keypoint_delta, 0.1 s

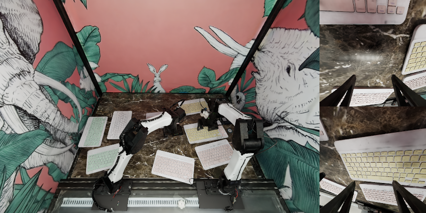R 312 799 468, -20 98 -5, 97 20 9, 80. L 104 820 427, 17 99 0, 98 -17 11, 78. Camera 869, 1 77 64, 100 -1 0

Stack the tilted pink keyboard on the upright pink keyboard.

R524490481494497499501502511 L527473485515488524510503515
